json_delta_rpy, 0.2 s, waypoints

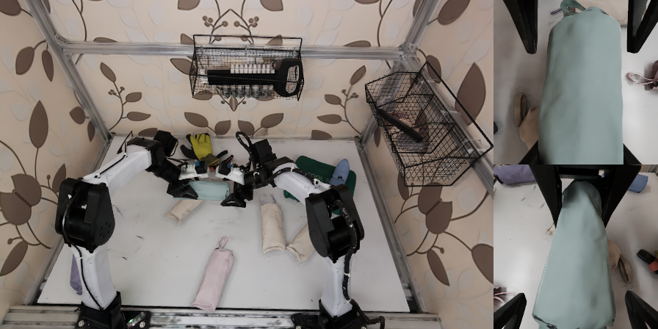R 374 8 129, 1 82 -58, 100 -1 1, 95. L 378 107 123, -2 -61 -79, -100 0 2, 50. Camera -142 -67 885, 64 1 -77, 2 -100 0

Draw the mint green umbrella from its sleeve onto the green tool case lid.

{"right": {"position": {"x": -2.4, "y": 2.0, "z": -7.5}, "rotation": {"roll": -0.4, "pitch": 1.0, "yaw": 0.2}}, "left": {"position": {"x": -1.0, "y": 1.1, "z": 2.0}, "rotation": {"roll": 0.2, "pitch": -0.4, "yaw": 0.1}, "grip": 0.44}}
